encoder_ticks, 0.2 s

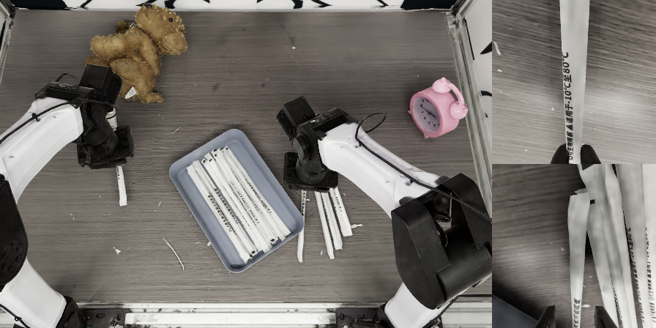R joints 28 107 70 -56 -1 33, 280 -156 34, -6 -2 -100, -10 -99 3, 27. L joints -10 109 76 -57 -1 -23, 326 243 45, -5 1 -100, 22 -98 -3, 7. Camera 52 -29 843, 32 0 -95, 0 -100 0
2368,3271,2848,1413,2038,2429,27,1937,3291,2911,1399,2041,1784,7

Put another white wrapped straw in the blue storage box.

2364,3247,2846,1420,2041,2437,27,1943,3269,2930,1380,2042,1796,6
